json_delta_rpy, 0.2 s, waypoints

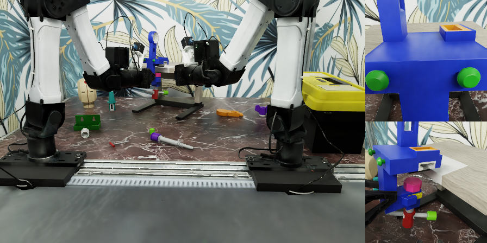R 340 -20 184, 85 51 -13, 51 -86 0, 12. L 398 88 164, 90 -42 -10, -42 -91 -1, 26. Camera -658 -73 354, 95 4 -32, 4 -100 0

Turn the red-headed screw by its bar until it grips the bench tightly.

{"right": {"position": {"x": 0.0, "y": 0.0, "z": -0.3}, "rotation": {"roll": 0.1, "pitch": -0.1, "yaw": 0.0}, "grip": 0.11}, "left": {"position": {"x": 8.6, "y": -3.5, "z": 1.3}, "rotation": {"roll": -0.4, "pitch": -0.5, "yaw": 0.1}, "grip": 0.00}}
